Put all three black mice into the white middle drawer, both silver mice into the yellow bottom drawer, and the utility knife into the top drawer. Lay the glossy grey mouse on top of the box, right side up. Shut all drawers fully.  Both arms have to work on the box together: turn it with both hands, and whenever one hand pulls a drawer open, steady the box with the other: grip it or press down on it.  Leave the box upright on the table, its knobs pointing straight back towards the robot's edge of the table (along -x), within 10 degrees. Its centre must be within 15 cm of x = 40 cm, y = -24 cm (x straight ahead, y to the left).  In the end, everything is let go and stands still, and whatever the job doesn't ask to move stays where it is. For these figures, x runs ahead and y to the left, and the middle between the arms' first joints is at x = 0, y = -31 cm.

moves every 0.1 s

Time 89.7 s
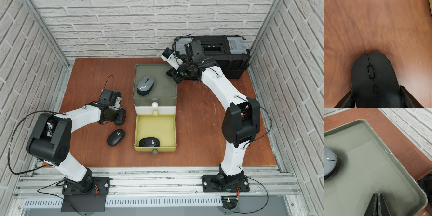C559 R505672401437566541553497585000 L442723371511592539598496481061

R494511492495497500500 L509497510505503496500
R494512492495498500500 L508497509505503496500
R494512492495498500500 L508497509505503496500
R494512492495498500500 L508498509504503496500
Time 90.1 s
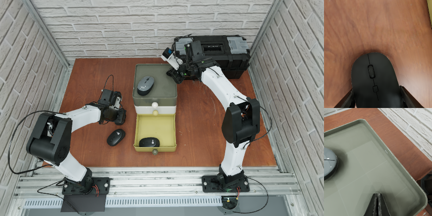C559 R505672401437566541553497585000 L442723371512591540598496481061

R494512492495497500500 L507498508504503497500
R494512492495497500500 L506498506503502498500
R494512492495497500500 L504498504
R494512492495498500500 L503498502
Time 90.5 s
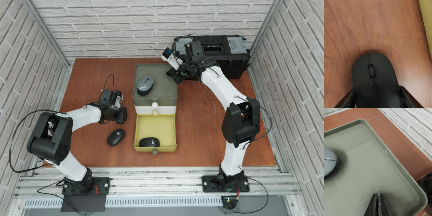C559 R505672401437566541553497585000 L443723373515590542597494479061

R494511492495498500500 L502498501
R494512492495498500500 L501498501
R494512492495497500500 L501498501
R494512492495497500500 L501498501
R494512492495497500500
R494512492495498500500 L500498501
R494512492495498500500
R494512492495498500500
R494512492495497500500
R494512492495497500500 L500498501
R494512492495497500500 L500498501500500500515
